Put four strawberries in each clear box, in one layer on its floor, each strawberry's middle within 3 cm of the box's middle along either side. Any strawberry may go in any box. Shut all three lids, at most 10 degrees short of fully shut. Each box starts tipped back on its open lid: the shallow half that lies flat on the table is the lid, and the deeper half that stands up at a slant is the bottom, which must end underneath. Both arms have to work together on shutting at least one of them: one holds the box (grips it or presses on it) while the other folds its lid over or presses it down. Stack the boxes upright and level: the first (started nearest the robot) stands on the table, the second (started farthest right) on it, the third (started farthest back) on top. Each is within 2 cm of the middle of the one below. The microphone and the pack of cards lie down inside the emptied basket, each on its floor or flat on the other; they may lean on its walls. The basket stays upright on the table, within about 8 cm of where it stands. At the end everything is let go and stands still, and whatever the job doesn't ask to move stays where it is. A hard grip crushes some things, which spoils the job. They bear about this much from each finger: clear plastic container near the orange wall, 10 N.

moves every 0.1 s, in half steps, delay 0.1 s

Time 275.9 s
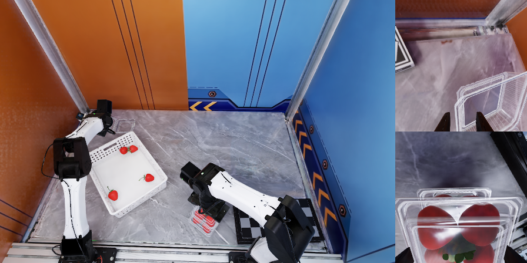C550 R511707323504600498580496440091 L371716435447572545528464589027

R494506501505502507500
R496510501505500505500
R496512503505500505500
R494512503505500505500
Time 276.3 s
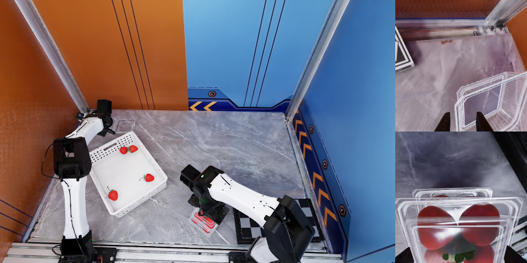C550 R511709322503600498580496440091 L371716435447572545528464589027

R495506505505500505500
R495500505505500505500
R497498505503500506500
R498498502
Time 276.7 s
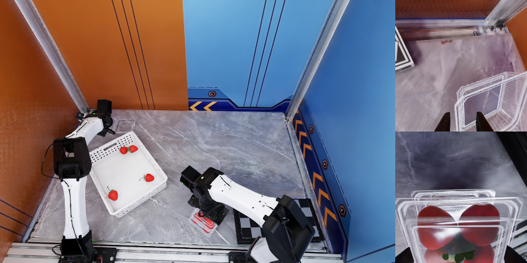C550 R510710322503600499580497440091 L371716435447572545528464589027

hold
hold
hold
hold
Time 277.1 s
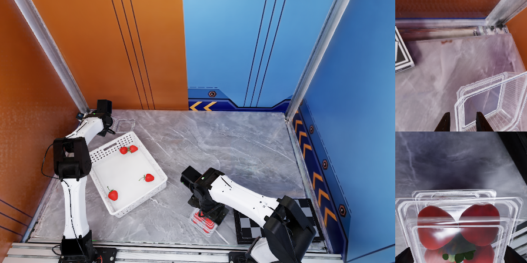C550 R510710322502600499580498440091 L371716435447572545528464589027

hold
hold
hold
hold
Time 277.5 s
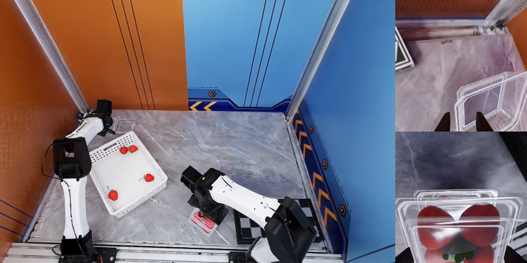C550 R510710322501600500580499440091 L371716435447572545528464589027

hold
R500500500500500500514 L498500498498500500480
L500500498498500500480
L500500500500500500492
hold
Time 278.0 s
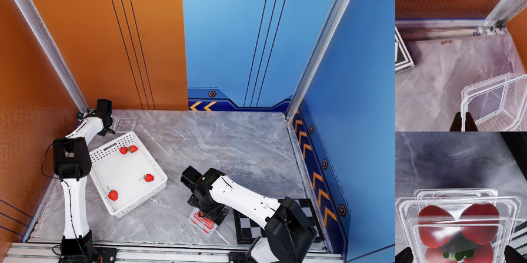C550 R510710322501600500580499440093 L371715435447572545528464589005

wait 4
R500492500
R500484500
R500478500 L500480502500506500500
R500470500 L503458506500512500500
R498458502 L506430511500520500500
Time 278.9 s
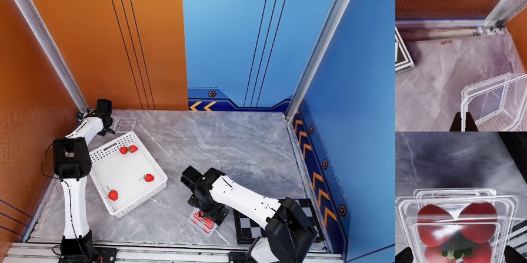C550 R510709322501600499580499440093 L371715435447572545528465589005

R498450500 L506400515502524498500
R500452500 L506390515504524497500
R504454501502492502500 L508378511506526497500
R508456503505482503500 L511374504503530495500
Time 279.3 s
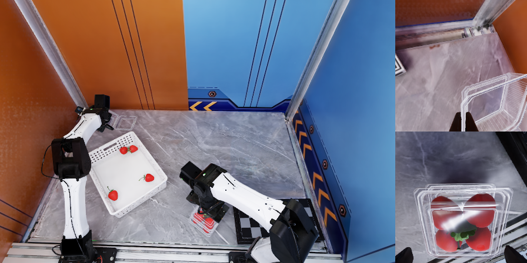C550 R509703323499600501580501440093 L372708438451572549536466587005

R509456507507476507500 L515368504503532495500
R509462523510470511500 L535372493501538494500
R511472535512466512500 L555384478497542494500
R507482533509470509500 L554412472495536495500
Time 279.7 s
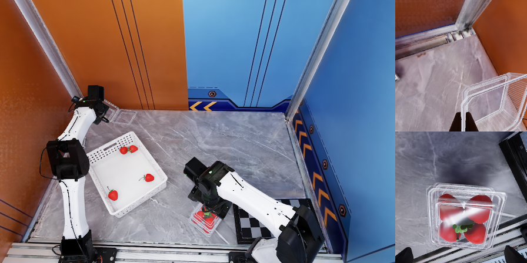C550 R511698325495600504585506448093 L375696440459573554547466581005

R504486540512468510500 L568428468495536493500
R503490546512466512500 L582442464495538493500
R504490556514464514500 L595448458493540493500
R505490560516462516500 L600452453493542493500
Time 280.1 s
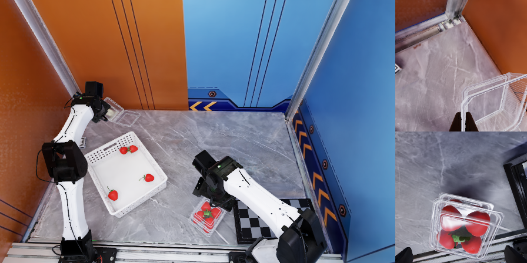C550 R515697330491599507591511459093 L382690435469577555558469576005

R503492560516458516500 L598452453493542491500
R503492562516458516500 L596456451493540491500
R501494564516458516500 L594458450491540491500
R500496567516458516500 L595460448491540491500
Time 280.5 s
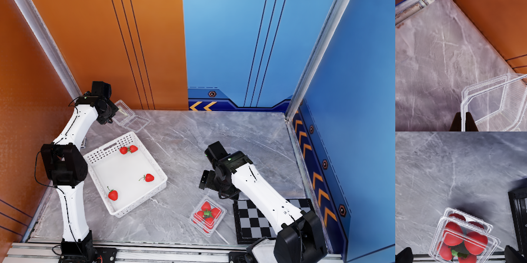C550 R518697339484598511595519475093 L396688430481581555570471566005

R498496569516458516500 L595462446491540491500
R496492571519458517500 L595462444491540491500
R497488573521456519500 L594462442491540491500
R495486576521458519500 L593462442490540489500
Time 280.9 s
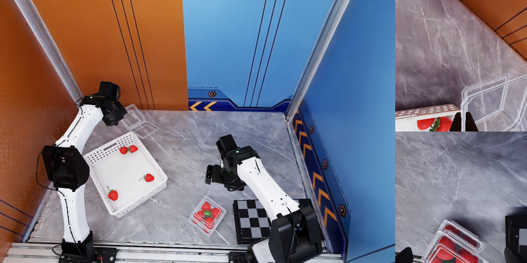C550 R522698347477596512596525491093 L410686424493585552579474555005

R497486575521458519500 L592464440488540490500
R495486576521456519500 L592464440488540490500
R497488573521458519500 L591460442490540489500
R499488573521458519500 L593458444492540489500
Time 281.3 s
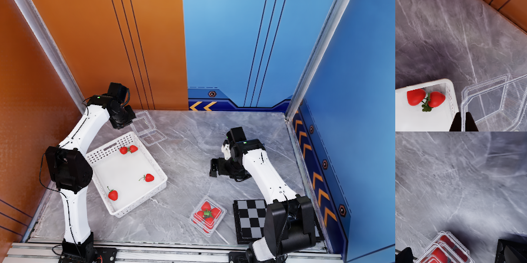C550 R525697356468594514595531509093 L424687417503590544587476542005

R499488573521458519500 L593462442492540489500
R499488573521458519500 L589466442492538489500
R498488571521458519500 L588472441492538489500
R500488569519458519500 L586474441492540487500
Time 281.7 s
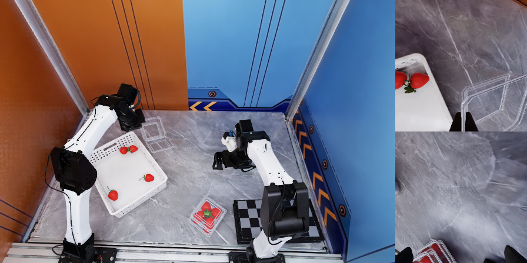C550 R527697366459590514589536527093 L437686410513592537593476528005

R501490564517460520500 L583478443492538487500
R501490563517460520500 L583482443492540487500
R503492558515458520500 L585486443492540487500
R500494555513460518500 L581490446492538487500
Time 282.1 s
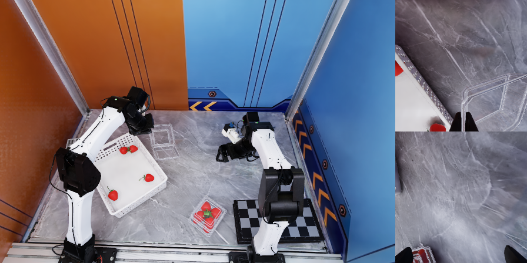C550 R530697377451586514581538544093 L449687403521593529596474513005

R502496552513460520500 L583498443490540485500
R501498548513460520500 L583506443488540486500
R500498544511462521500 L579512446486538488500
R496506539509464519500 L581522444484540488500
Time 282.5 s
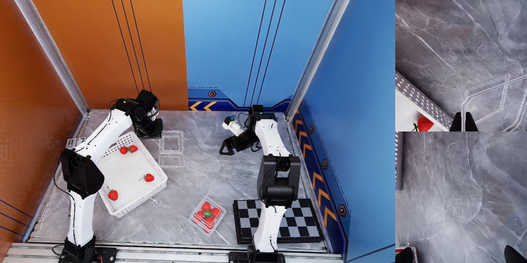C550 R533696387445583511570538561093 L461688396529593522596471497005

R490514530505468519500 L582528441484540488500
R485520522503470520500 L578524442486540488500
R478536515494480517500 L578522442486540488500
R471550508490488512500 L578526442486540488500
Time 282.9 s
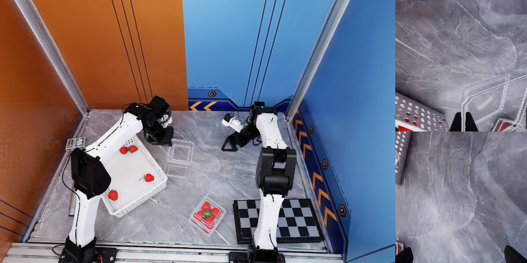C550 R534699393440579506558538572093 L472693389534593511593468482005

R466558505485494510500 L577526444484538488500
R462560504485496508500 L576528442484540486500
R456566502485496508500 L574528441484544486500
R460558502487498508500 L561524447486538486500
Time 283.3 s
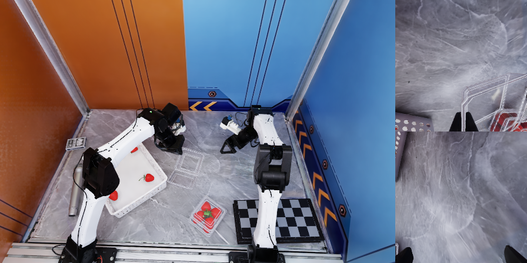C550 R532706393439579501555542572093 L483699382537593499588464467005

R470544500489500508500 L547538451482536488500
R478528501491502507500 L533552453480534491500
R482518501493502507500 L526550458481532493500
R482516501493502507500 L515556461481528495500
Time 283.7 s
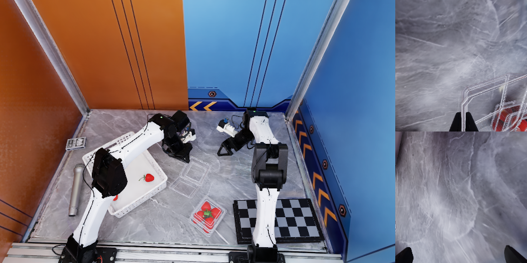C550 R529710394439579499554543572093 L490707377538592487581461456005

R484516498491502507500 L509550464481526495500
R483516496491502507500 L505542467483524494500
R483516496493502507500 L503540467483520494500
R488510498495500505500 L502528471485516494500
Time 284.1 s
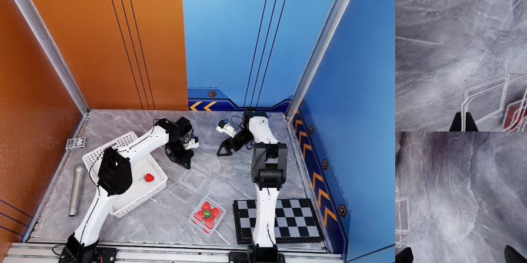C550 R529712394438578498554545571093 L490717375535591479576459450005

R492502499 L502522473487510494500
L505520477487508494500
R500494502 L505520479489506494500
R501492504 L508518483491504493500
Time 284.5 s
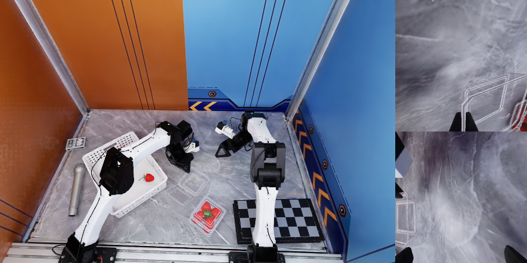C550 R527713393436577496553548570093 L490721373533591475574458448005

R503494504 L507518481491504493500
R502494502 L508516483491502493500
L508514485491502493500
L508510485491502493500
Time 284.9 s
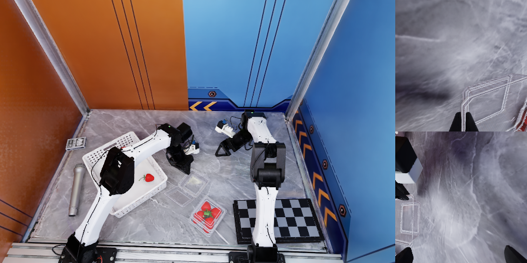C550 R527712394436577497553547570093 L489724373533591475574458447005

L506506485491502493500
L506502485491502493500
L506502483491502495500
L506500483491502495500
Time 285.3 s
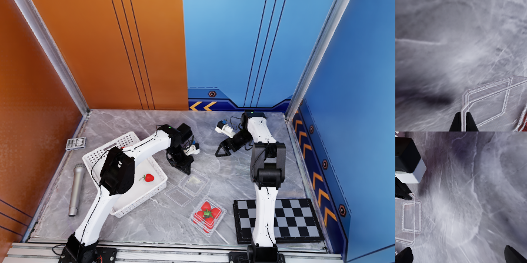C550 R527712393436577496553548570093 L490725373534591475574458447005

L506500483489502496500
L504500485491502495500
L502500488493502497500
L501500490
